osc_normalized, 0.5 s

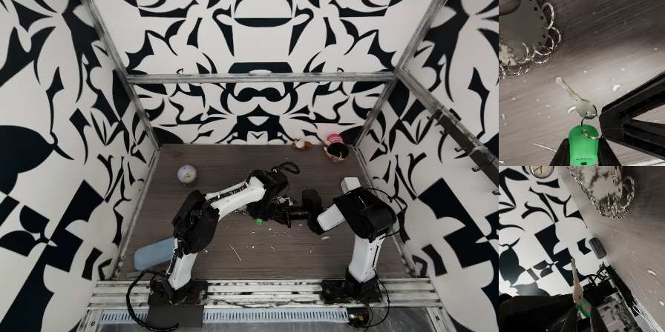R 268 -23 87, 4 98 -18, -46 -14 -88, 13. L 249 12 98, -1 1 -100, -34 -94 0, 21. Camera -116 62 885, 62 -1 -78, -1 -100 1

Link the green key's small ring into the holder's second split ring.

[0.001, 0.012, -0.001, 0.004, -0.002, -0.006, 0.75, 0.000, 0.000, 0.000, 0.000, 0.000, 0.000, 0.82]
